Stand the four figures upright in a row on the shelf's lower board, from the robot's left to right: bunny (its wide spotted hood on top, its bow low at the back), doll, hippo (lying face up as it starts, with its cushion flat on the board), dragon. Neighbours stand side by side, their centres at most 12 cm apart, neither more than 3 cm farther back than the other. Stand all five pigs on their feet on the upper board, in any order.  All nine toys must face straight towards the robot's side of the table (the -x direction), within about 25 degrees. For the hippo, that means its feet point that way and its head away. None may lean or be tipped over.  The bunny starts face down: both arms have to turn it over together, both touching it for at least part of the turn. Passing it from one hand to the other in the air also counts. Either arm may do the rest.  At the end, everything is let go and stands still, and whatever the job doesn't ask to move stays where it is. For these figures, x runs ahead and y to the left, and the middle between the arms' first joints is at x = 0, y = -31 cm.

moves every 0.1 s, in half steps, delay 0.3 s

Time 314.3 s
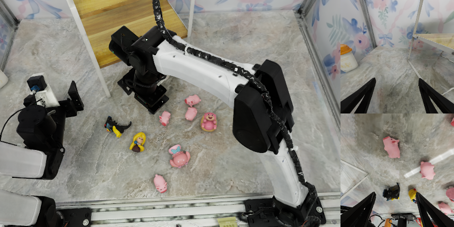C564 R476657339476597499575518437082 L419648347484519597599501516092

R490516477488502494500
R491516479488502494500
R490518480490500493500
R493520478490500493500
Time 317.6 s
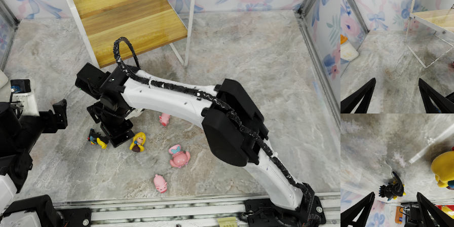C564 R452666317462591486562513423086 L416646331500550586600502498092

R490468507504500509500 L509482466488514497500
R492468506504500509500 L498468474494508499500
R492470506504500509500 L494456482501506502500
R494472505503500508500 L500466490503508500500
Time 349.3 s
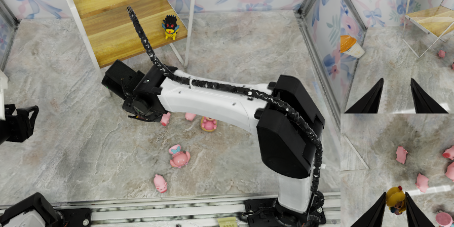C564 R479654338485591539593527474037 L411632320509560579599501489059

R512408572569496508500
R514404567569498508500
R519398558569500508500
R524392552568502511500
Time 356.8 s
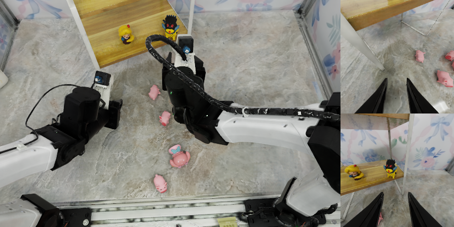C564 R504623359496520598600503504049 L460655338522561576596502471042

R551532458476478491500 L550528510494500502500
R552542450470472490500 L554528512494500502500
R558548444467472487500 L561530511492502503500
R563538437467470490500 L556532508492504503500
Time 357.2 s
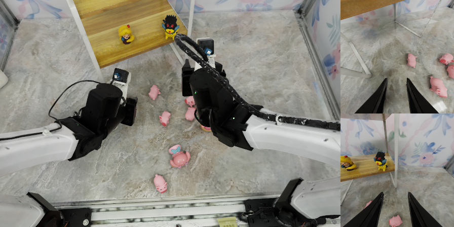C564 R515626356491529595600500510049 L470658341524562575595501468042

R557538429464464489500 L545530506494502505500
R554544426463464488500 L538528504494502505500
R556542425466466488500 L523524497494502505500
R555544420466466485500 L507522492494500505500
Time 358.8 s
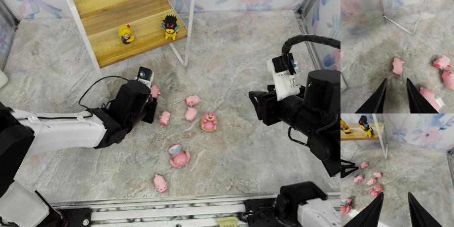C564 R553629333472560575594500534049 L484664344525566571594502465042

R508492481
R507492482
R503492485
R496492485500494500500
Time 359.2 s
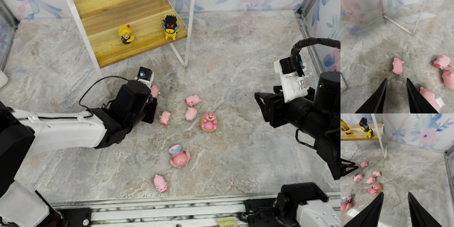C564 R555627331472559576594500534049 L484664344525566571594502465042

R490494487501494502500
R492494489
R493494490
R493494490
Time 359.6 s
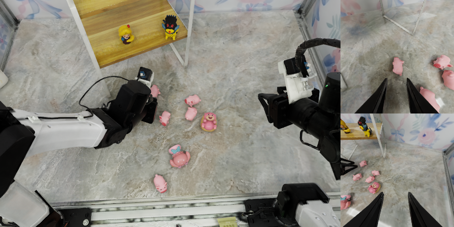C564 R557627330473560576594499534049 L484664344525566571594502465042

R493496490
R495498494
R498500497
hold
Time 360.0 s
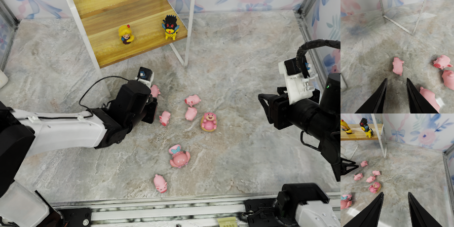C564 R557626329472559576594500535049 L484664344525566571594502465042

hold
hold
L505508514500496497500
L510516530501492494500
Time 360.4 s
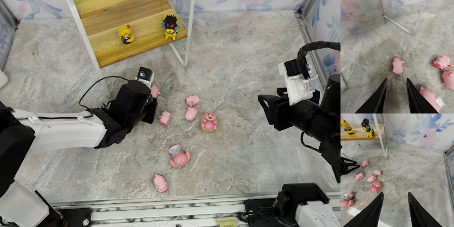C564 R556626329471559576594500535049 L484664344525566571594502465042

L515522539501492494500
L518512547504494492500
L517500542507496492500
L513496540507496492500
L507496535505496494500
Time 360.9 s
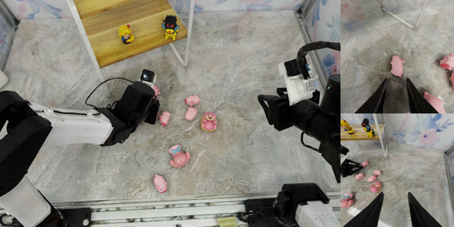C564 R556626329471559576593500536049 L485670345523569569594502466042

L503498530504496495500
L503494523504498495495
L503490520504498495495
L502490516504498495494
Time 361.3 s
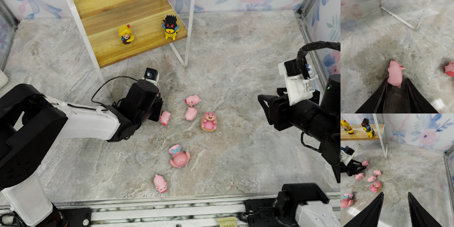C564 R556626329471559576593500536049 L487672349523568569594502467042

L501490514505498496494
L501490514505498496494
L501490514503498498494
L500490513503498498494
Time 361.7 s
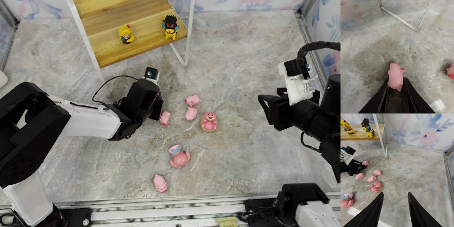C564 R556626329471559576593500536049 L487673350523568570594502467035

L500490510503500498494
L501496504502500499494
L501498502500502500494
L502498499500502500494
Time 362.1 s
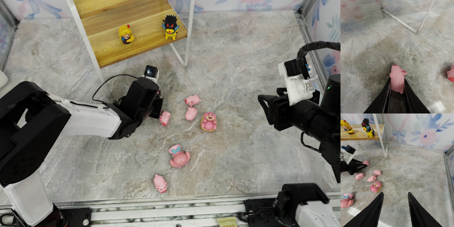C564 R556626329471559576593500536049 L487672351523567571595501468026

L502500499500502500494
L502500499500500500495
L502500499500500500507
R486496501509488498500 L497488490496502501500
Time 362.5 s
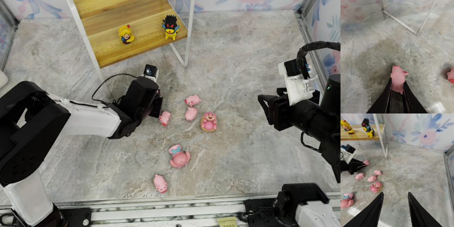C564 R556626329471559576593500536049 L487671352523566571595501468022

R470492500518474497500 L495476481491502504500
R456492498525464493500 L505458461487514500500
R448500494528458494500 L516438442486522495500
R458508494521466494500 L518442448490522493500
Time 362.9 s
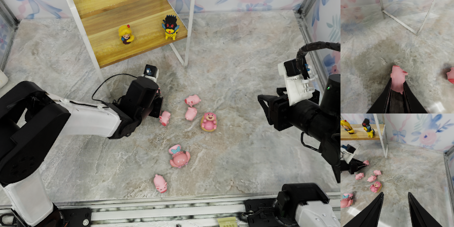C564 R556626329470558576593499537049 L487672351523567570595501468022

R457510493522464493500 L523458435487530490500
R453510491527460492500 L531480416482540489500
R463510491521466494500 L525496423482536493500
R459512489524464495500 L523488415481540492500
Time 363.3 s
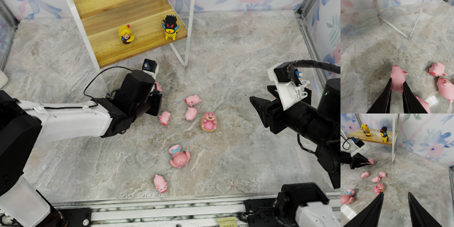C564 R549624328459550576585490552049 L489662348531567567592496462022

R455508487528460494500 L522482407482546489500
R448516482531454491500 L514478393476552485500
R444516480533450490500 L509472390474554482500
R443512478536450491500 L501472389471556482500
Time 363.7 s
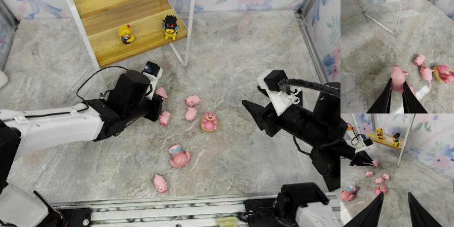C564 R544625326448543574575481564049 L492658339545569557585487449022

R443512478536450491500 L492474388470554480500
R445516477536450491500 L490476384468556481500
R447516477536450491500 L492476378467558480500
R449518476535450493500 L494478384470554480500
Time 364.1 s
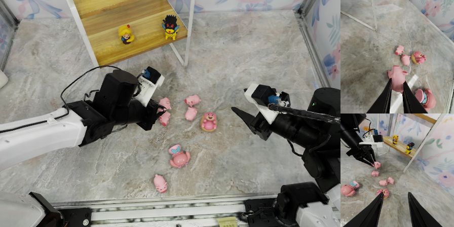C564 R536627323434536566558467575049 L494652327563568538569474432022

R449518476535450493500 L495476391473550481500
R449520473535450493500 L494480416481538485500
R449520473534450492500 L493484438487526490500
R450520470534450492500 L493490458491516494500
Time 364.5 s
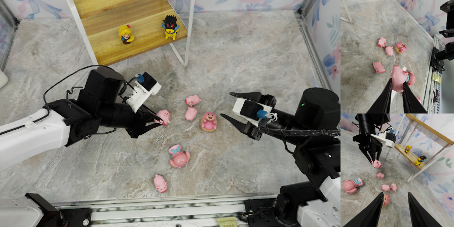C564 R528629319422530555537452579049 L492646315576563514548459423022

R453522468534452492500 L495492466494510495500
R454520470535452493500 L494496472495508496500
R453516471534452495500 L495496476496506498500
R452512474535452496500 L493498478496506498500
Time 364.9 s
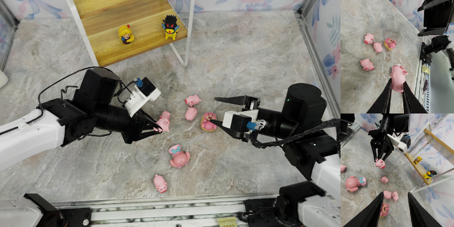C564 R521632316412527538515439578049 L492644309580560502538453420022

R449506476536452498500 L493498478496506498500
R449508479537452499500 L493500480497504500500
R451512479533456500500 L495504486
R467510483524466502500 L497504492
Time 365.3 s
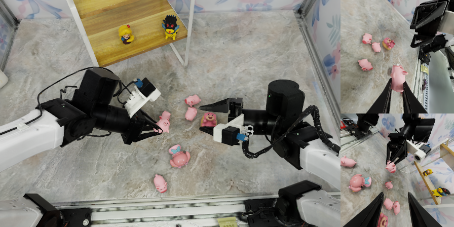C564 R514637312406527521495429571049 L492643308581559501536452420022

R474510482517474502500 L499504496
R478508484511478502500
R476510485507478500500
R480512487504482499500
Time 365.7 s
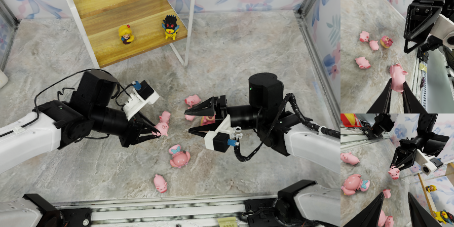C564 R507639310404527506481420557049 L491643306581559499535451420022

R489512488499486498500
R491516484496488498500
R491516484493488498500
R488518484493488498500
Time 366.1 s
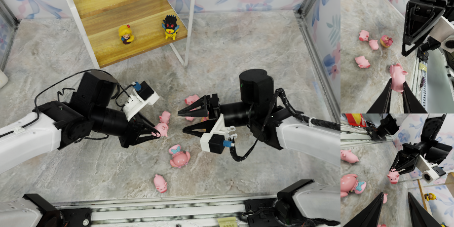C564 R503640310404526499477416549049 L491644306581559499535451420022

R488518484493488498500
R493516485493490498500
R497512487492492499500
R503510488492494499500
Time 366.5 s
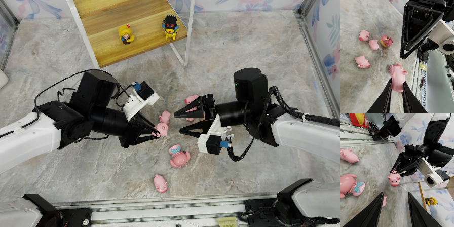C564 R501641310404527496474415546049 L491644306581559499535451420022

R503510488490496497500
R503512488489496498500
R503512488489496498500
R504510489490496497500
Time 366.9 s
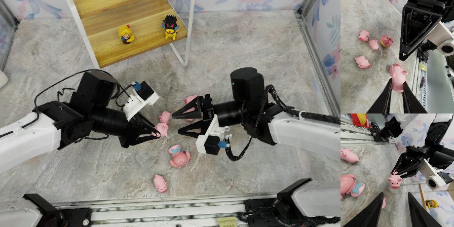C564 R500641309404527494474414544049 L491644306581559499535451420022

R504510492490498497500
R504506495
hold
hold
